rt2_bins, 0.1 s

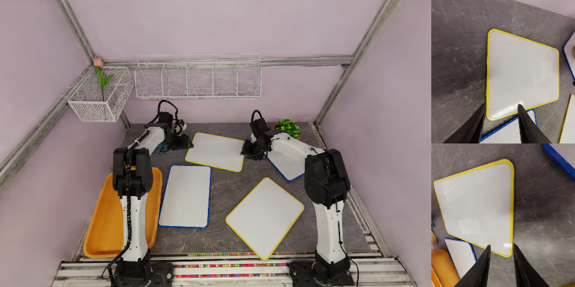R 479 -93 62, 30 35 -89, -24 -88 -42, 33. L 535 195 66, 31 -48 -82, -23 -88 42, 48. Camera -45 56 793, 63 -1 -77, -1 -100 0

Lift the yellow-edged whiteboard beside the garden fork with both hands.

0 128 128 128 128 128 128 161 128 128 128 128 128 128 123
